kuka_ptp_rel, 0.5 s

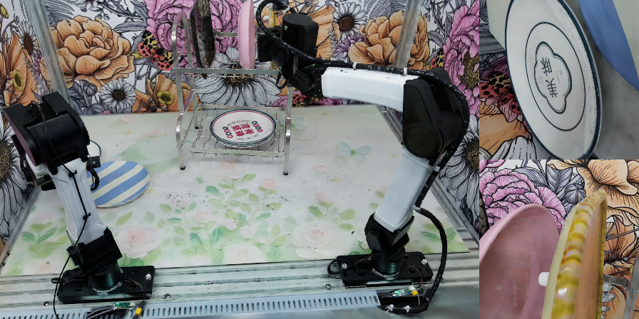R joints 38 84 71 17 29 -4, 414 -85 412, 99 15 7, 15 -99 3, 11. L joints 37 89 32 20 21 105, 340 488 78, 80 17 -57, -56 -11 -82, 26. Camera -556 42 763, 79 -4 -61, -6 -100 -1

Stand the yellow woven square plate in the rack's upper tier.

R: PTP_REL {A1 0.09, A2 0.09, A3 -2.90, A4 3.26, A5 0.14, A6 -0.20}
R: GRIP(0.0)
L: GRIP(26.9)
